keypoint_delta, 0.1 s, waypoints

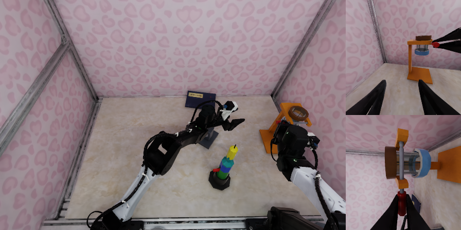R 473 645 474, 38 24 89, -1 97 -25, 15. L 313 695 564, 96 -2 26, 26 5 -96, 65. Camera 871, 0 78 63, 100 0 0

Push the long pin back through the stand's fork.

R504501501500515496500485503 L500500500501500496499499504
